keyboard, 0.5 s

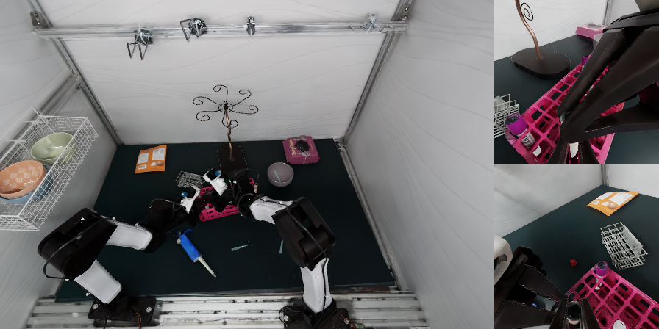R -165 758 481, -88 38 28, 40 28 87, 14. L -177 790 473, 65 32 69, 73 1 -68, 11. Camera 876, -1 77 64, 100 1 0

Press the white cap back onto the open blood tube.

R> d9 w1 i5 q2 l2 x14 L> d1 f1 e1 x11
